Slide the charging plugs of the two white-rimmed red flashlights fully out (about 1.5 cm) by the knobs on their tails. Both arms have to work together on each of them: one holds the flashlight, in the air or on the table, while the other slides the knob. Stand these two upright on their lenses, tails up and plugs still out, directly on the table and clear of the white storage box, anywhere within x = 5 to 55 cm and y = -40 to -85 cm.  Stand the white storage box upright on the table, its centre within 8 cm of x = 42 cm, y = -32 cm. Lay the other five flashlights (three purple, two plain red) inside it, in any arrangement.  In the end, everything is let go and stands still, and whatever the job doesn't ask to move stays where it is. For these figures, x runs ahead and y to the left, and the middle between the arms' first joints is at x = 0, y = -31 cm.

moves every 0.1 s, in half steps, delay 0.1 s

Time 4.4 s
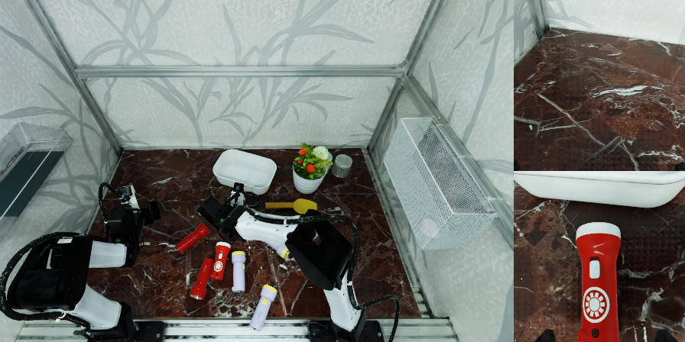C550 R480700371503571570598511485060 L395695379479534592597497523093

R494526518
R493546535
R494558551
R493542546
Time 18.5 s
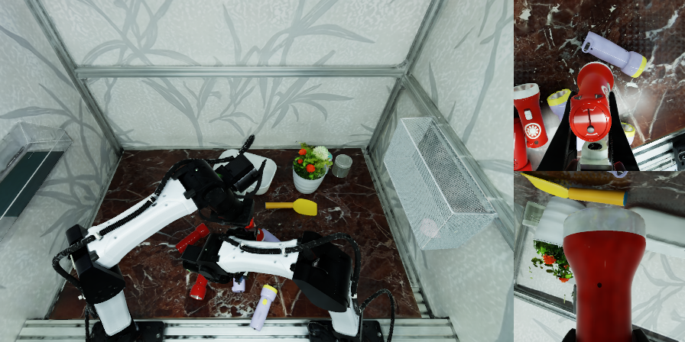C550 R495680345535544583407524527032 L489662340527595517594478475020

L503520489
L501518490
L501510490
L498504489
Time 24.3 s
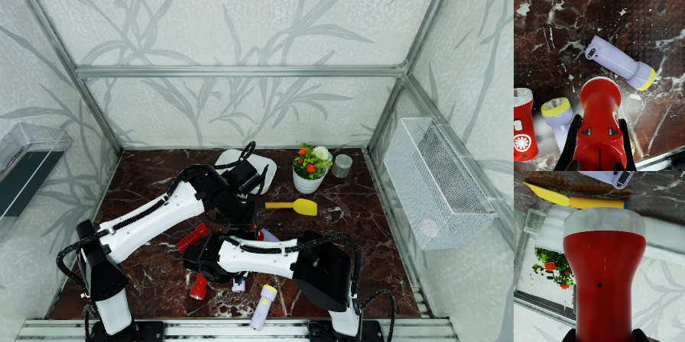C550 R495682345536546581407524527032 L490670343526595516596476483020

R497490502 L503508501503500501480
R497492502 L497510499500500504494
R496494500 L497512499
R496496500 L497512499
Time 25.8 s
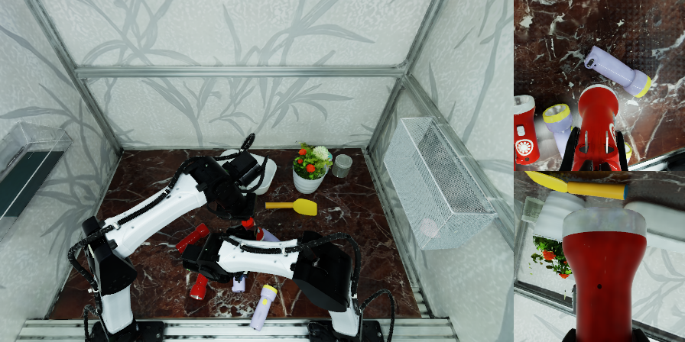C550 R494679346535541584407523527032 L491667347526595516596476484005

R502510496493502500490 L502490534507500500497
R502510496493502500490 L502488538509500499497
R504510495493502500490 L503488543509498499497
R504510495495502499490 L503488543511498498497
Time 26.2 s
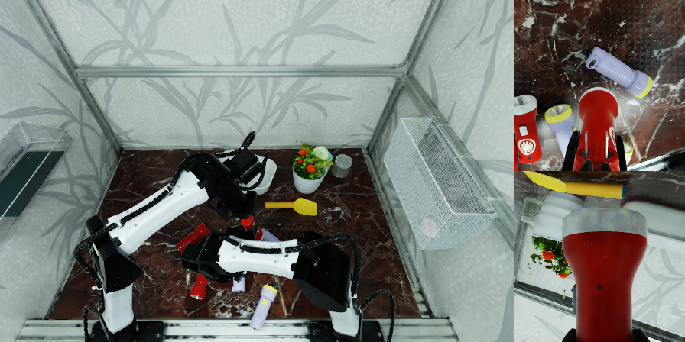C550 R494679346535542584407523527032 L491667348525596514596477484005

R505510497 L504488542512498497497
R505510497 L504486542514498496497
R505508497 L503486543517498497497
R503508498 L503486543517498497497
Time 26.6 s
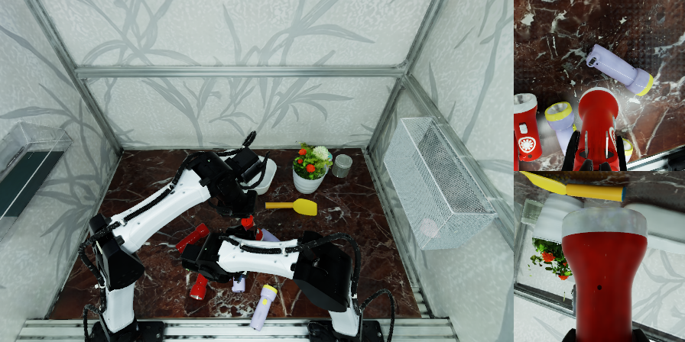C550 R494679346535543583407523527032 L491667348525596512596477484005

R503508498 L503486543517498497497
R503508498 L502486541517498497497
R503508498 L502486541517498497497
R503506498 L502486541517496497497
R502506499 L502486541517496497497
R502506499 L500486526515496498497
R502506499 L498488513515496498497
R502506499 L496490505515496498516
R502506499 L495490499515496498516
L492484495515496498512
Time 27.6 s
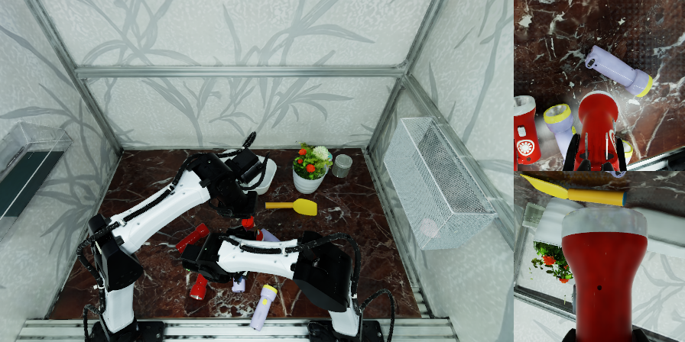C550 R494680345535544582407524527032 L491668349525596515596477483013

R499500505 L494478478
R501500509 L490460469
R501500509 L486448466
R501500509 L485444464504502488500
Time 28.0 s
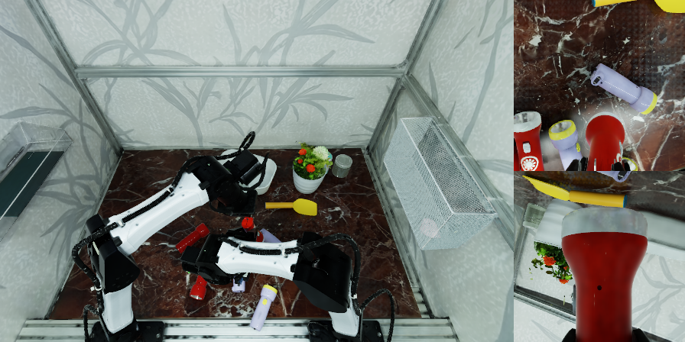C550 R494680344535545582407525527032 L491669352524595521596479484019

R499500505 L487444463511502479500
R499502505 L486450462515504474500
R500502504 L492450467519504470500
R499502503 L496434474513504476500
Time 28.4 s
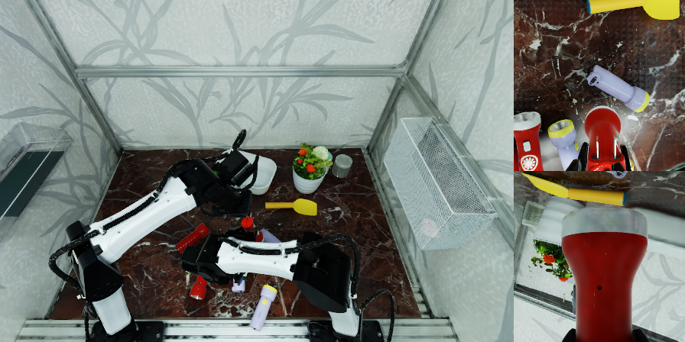C550 R494680345535544583407524527032 L488664350531591527595473482019

L494422478508504483500
R523504511498506501490 L494426509505504490500
R544504522498512504490 L488438531502506496500
R567504529499518505490 L486482546498508501520
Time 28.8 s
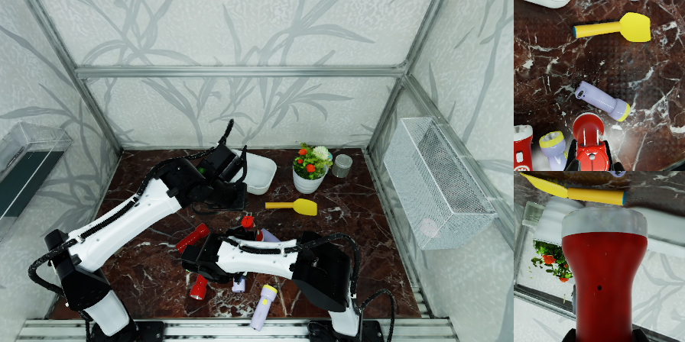C550 R495681346536543582407523528032 L488653353539585536592466481019

R579498526498520508490 L490526548493512507520
R576490521498520513490 L495550541491516508510
R578488516499520514490 L502542541495518503500
R581496514499522514490 L505526546499518498500
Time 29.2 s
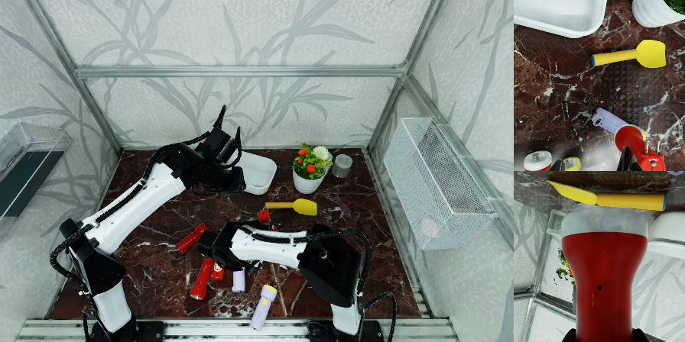C550 R507682352546544578411522540032 L484657367535586538594470482038

R584502512497524514490 L507518550502518496500
R586504506498524515490 L504518552504516495500
R585506502497524518490 L502524550504516495500
R585506497497524518490 L500524549502518496500
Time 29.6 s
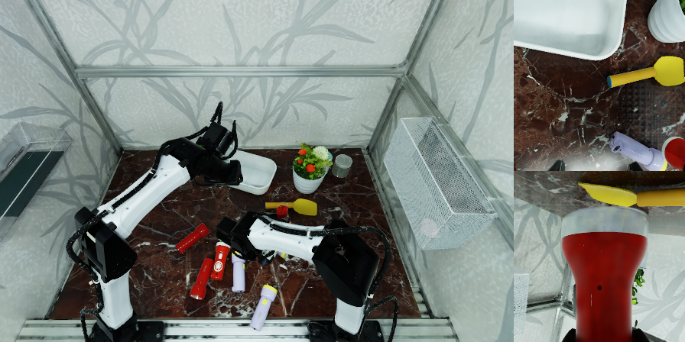C550 R522682355555544571417520552032 L481663379534586539594473480038

R584508496500524519490 L500526549502518496500
R582512492500524519490 L498528550502518496500
R582514488500524519490 L497528549504516495500
R579514484500524519490 L494524548504516495500
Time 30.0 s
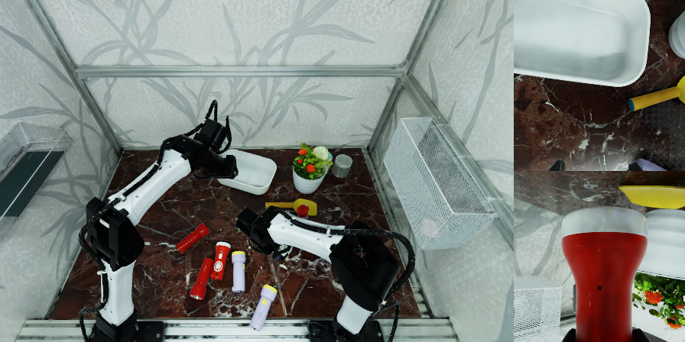C550 R535683356562546564423516562032 L477669390533585540594475478038

R579516480503526520490 L491522547506516494500
R577518476503526520490 L491522547506518494500
R577520472504526518490 L489526547504518495500
R575520469504526518490 L488528545504518495500
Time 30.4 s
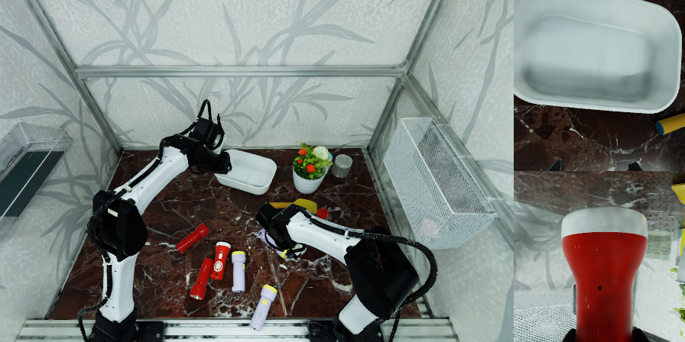C550 R551685354569549553435511575032 L469677402532584543594477475038

R573522467504524518490 L488528545504516495500
R560526468504522518490 L485528540504516495500
R549530470506518517490 L483526541506516494500
R538532474505516516490 L483526541506518494500
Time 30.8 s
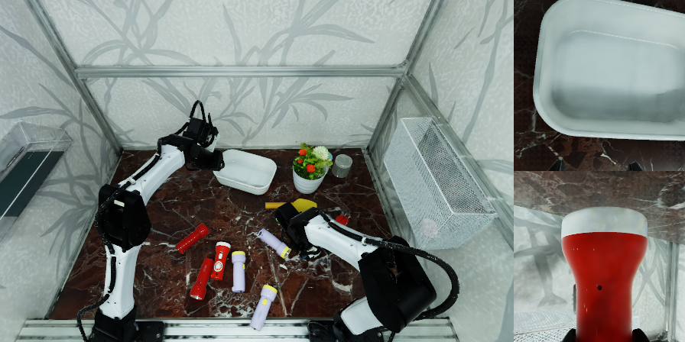C550 R564688349575550544446507584032 L461685412530584545594480473038

R524538481505510516490 L484526538506518494500
R510538489504506514490 L489522532506518494500
R499538494504502514490 L498516520504516495500
R495530496503500512490 L512504509503516493500
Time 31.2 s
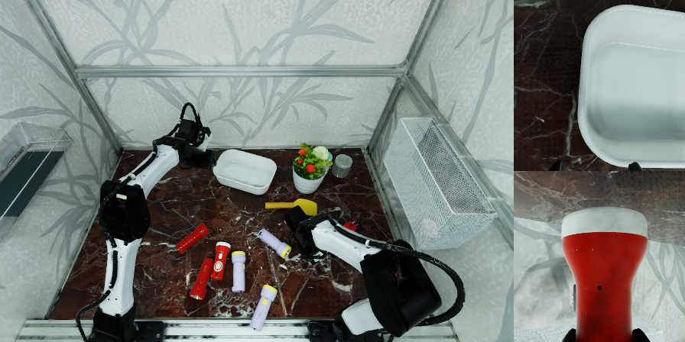C550 R569693346576552540451505587032 L453692421529583547594483472038

R495530496502500511490 L518498506502516492500
R495530496501500509490 L519496505502514492500
R495530496498500508490 L516498504501514490500
R494530494498500508490 L516502500499512491500
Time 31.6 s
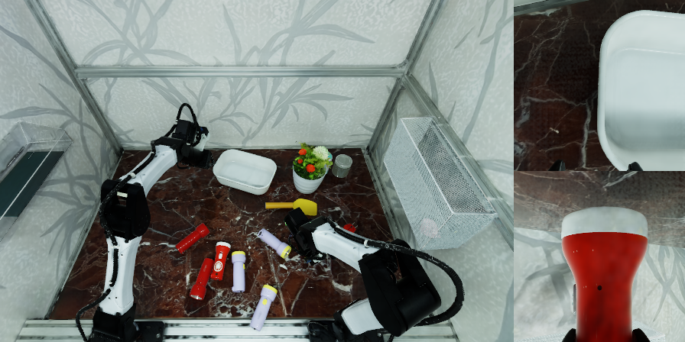C550 R569695346575552540452502587032 L450694424529582549594485469038

R494524494498500508490 L520500495499512491500
R496526493498500508490 L527496491498512492500
R496530493498498508490 L532492487496512490500
R496530493497498507490 L533494485496512490500
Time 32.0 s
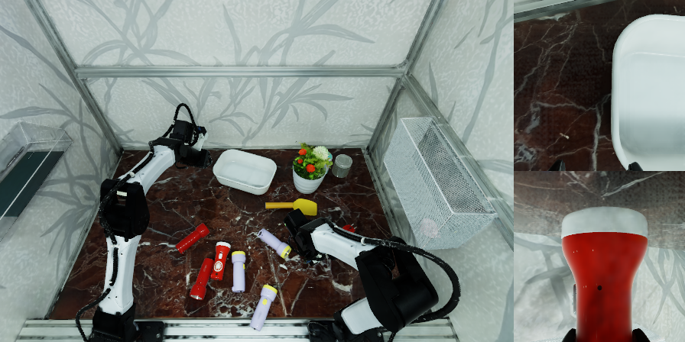C550 R569697347575552541452502587032 L448695426529582550594485469038

R496528493497500507490 L533494485496512490500
R493526497497500507490 L533494485496512490500
R494522494497500507490 L530494484495510491500
R496518493498498508490 L523496488496506493500
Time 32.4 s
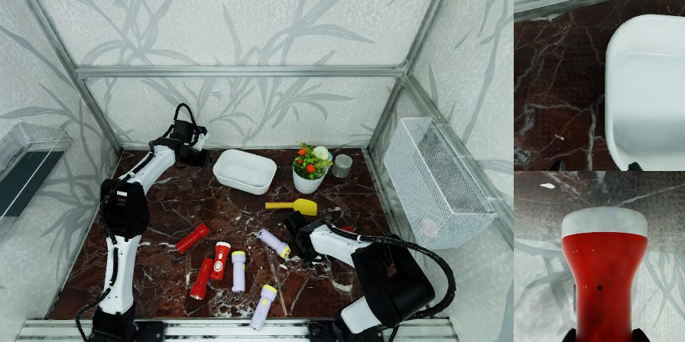C550 R569700347575552540452502587032 L449694425532581549593483467038

R496514493498498508490 L515496491496504498500
R496512493498498508490 L509500492
R494510494498500508490 L506502494
R496510493497500507490 L502504496
